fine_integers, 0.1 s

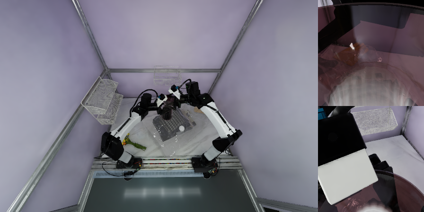R 332 -2 400, 25 87 -42, 96 -28 -1, 89. L 330 -6 342, 22 -95 -22, -97 -23 1, 67. Camera -122 71 901, 63 -1 -78, -1 -100 0
33156,-224,40021,-17709,-13250,-11192,8857,32978,-565,34232,15628,-12281,12387,6714

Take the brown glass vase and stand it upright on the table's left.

33185,-217,39848,-17760,-13219,-11132,7752,32987,-735,34666,15609,-12203,12542,5747
